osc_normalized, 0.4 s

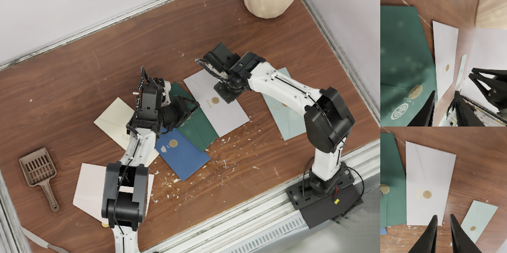R 364 -185 81, 18 -6 -98, 28 -95 11, 24. L 367 -61 53, 6 -81 -58, 6 -57 82, 35. Camera -50 149 1398, 26 -13 -96, -43 -90 0

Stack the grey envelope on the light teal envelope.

[0.081, -0.038, -0.042, 0.028, 0.070, -0.134, 0.47, -0.005, -0.001, -0.003, 0.000, 0.000, 0.000, 0.22]
